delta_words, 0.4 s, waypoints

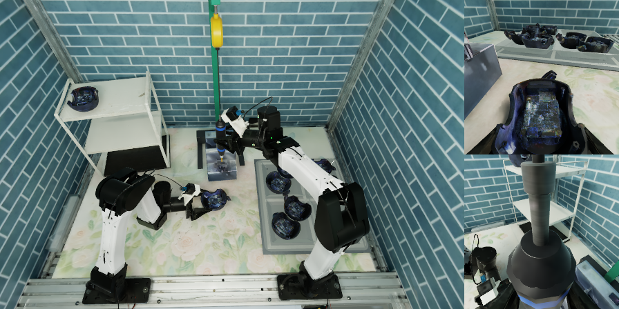R -34 596 554, -90 28 35, 36 0 93, 48. L -89 865 453, 96 18 22, 22 -2 -97, 76. Camera 896, 1 78 62, 100 -1 0

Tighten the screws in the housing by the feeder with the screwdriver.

R right 0 tipaway 0 close 28 L right 5 down 4 near 1 tipaway 1 cw 2 tipright 1 close 12
